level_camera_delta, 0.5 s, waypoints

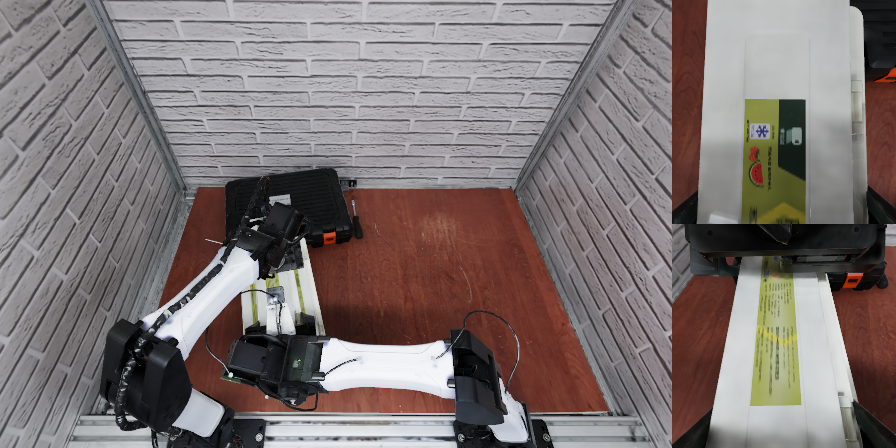R -108 708 299, -19 59 78, 98 3 22, 88. L -144 709 456, -14 85 50, 97 2 23, 88. Camera 885, 1 78 62, 100 -1 0

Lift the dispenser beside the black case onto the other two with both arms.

R501508498498501500487 L502513497498501498488
